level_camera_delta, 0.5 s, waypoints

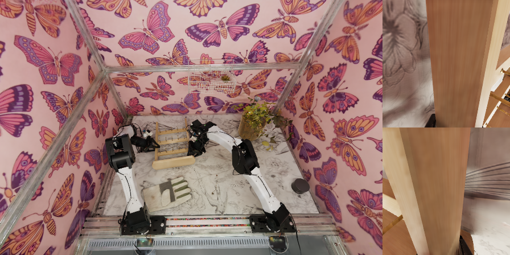R -22 854 479, -49 83 -27, 85 53 6, 28. L -240 864 546, 74 67 6, 66 -74 14, 32. Camera 904, -2 77 64, 100 2 0

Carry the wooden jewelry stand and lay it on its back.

R487505507498500510472 L491504495492499498468
